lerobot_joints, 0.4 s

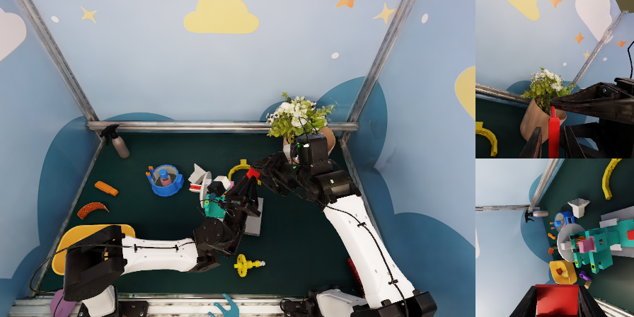R joints 16 71 77 -44 -34 64, 306 -125 321, 48 71 -52, -26 -45 -85, 43. L joints -70 103 59 65 -48 -18, 278 -96 317, 91 -34 24, -41 -74 54, 24. Camera -117 -63 898, 63 0 -77, 0 -100 0
{"right_j1.pos": 15.7, "right_j2.pos": 71.1, "right_j3.pos": 76.6, "right_j4.pos": -43.9, "right_j5.pos": -33.9, "right_j6.pos": 64.2, "right_grip.pos": 44, "left_j1.pos": -70.1, "left_j2.pos": 102.8, "left_j3.pos": 58.9, "left_j4.pos": 64.8, "left_j5.pos": -48.4, "left_j6.pos": -18.1, "left_grip.pos": 24}

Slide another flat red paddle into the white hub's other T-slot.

{"right_j1.pos": 15.7, "right_j2.pos": 71.1, "right_j3.pos": 76.6, "right_j4.pos": -43.9, "right_j5.pos": -33.9, "right_j6.pos": 64.2, "right_grip.pos": 0, "left_j1.pos": -68.8, "left_j2.pos": 104.3, "left_j3.pos": 61.8, "left_j4.pos": 61.6, "left_j5.pos": -46.4, "left_j6.pos": -19.5, "left_grip.pos": 25}
